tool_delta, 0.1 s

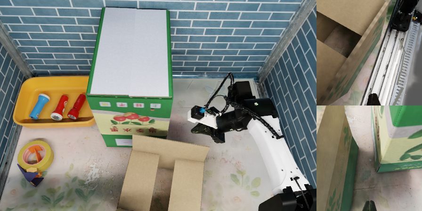R 151 712 341, -72 69 7, 8 -2 100, 0. L -38 724 37, 62 74 25, 37 0 -93, 0. Camera 963, 3 85 52, 100 -4 0

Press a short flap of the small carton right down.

R495496508504501502500 L508498499502504498500
